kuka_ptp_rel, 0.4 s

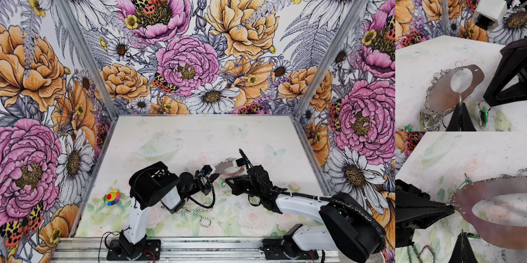R joints 33 77 21 21 -16 24, 259 -81 71, 51 66 -55, 46 -75 -47, 1. L joints -44 118 28 81 16 2, 285 -32 73, 50 -85 -15, -86 -51 0, 2. Camera -138 58 886, 65 0 -76, 0 -100 0

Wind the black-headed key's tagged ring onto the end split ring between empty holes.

R: PTP_REL {A1 0.05, A2 -0.12, A3 -0.10, A4 0.19, A5 0.21, A6 0.00}
R: GRIP(0.0)
L: PTP_REL {A1 0.06, A2 0.08, A3 0.08, A4 -0.16, A5 0.15, A6 0.08}
L: GRIP(0.0)
